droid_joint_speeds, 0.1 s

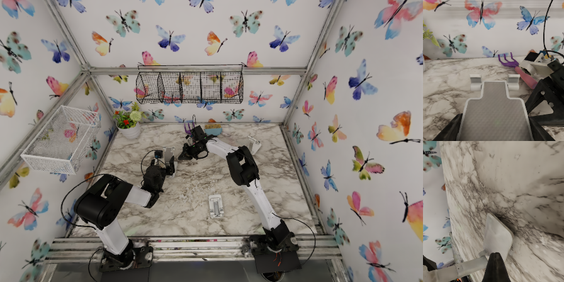R joints 31 146 119 -29 -43 41, 450 94 55, 1 80 -60, 6 -60 -80, 0. L joints -27 103 29 63 -17 -4, 405 155 123, 97 -16 -18, -17 -99 0, 63. Camera -127 -23 875, 64 -6 -77, -9 -100 0

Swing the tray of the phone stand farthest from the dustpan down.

[0.01, 0.01, 0.06, -0.07, 0.02, -0.02, 1.00, 0.00, 0.00, 0.00, 0.00, 0.00, 0.00, 0.50]
